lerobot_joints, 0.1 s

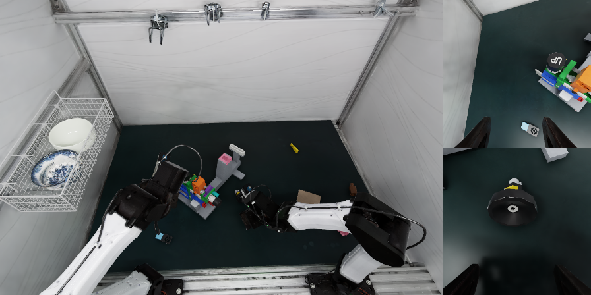R joints 52 94 42 -6 17 19, 258 -49 21, 53 22 -82, 47 -88 7, 82. L joints -35 57 67 -68 -34 -19, 236 260 257, 67 23 -71, 2 -96 -29, 59. Camera -129 82 875, 64 -2 -77, -4 -100 -1
{"right_j1.pos": 52.1, "right_j2.pos": 94.2, "right_j3.pos": 42.4, "right_j4.pos": -6.4, "right_j5.pos": 16.7, "right_j6.pos": 18.7, "right_grip.pos": 92, "left_j1.pos": -34.8, "left_j2.pos": 57.4, "left_j3.pos": 67.3, "left_j4.pos": -68.2, "left_j5.pos": -34.3, "left_j6.pos": -18.8, "left_grip.pos": 66}

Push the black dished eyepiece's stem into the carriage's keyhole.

{"right_j1.pos": 51.4, "right_j2.pos": 93.7, "right_j3.pos": 43.8, "right_j4.pos": -1.9, "right_j5.pos": 17.4, "right_j6.pos": 19.2, "right_grip.pos": 93, "left_j1.pos": -34.8, "left_j2.pos": 57.4, "left_j3.pos": 67.3, "left_j4.pos": -68.2, "left_j5.pos": -34.3, "left_j6.pos": -18.8, "left_grip.pos": 66}
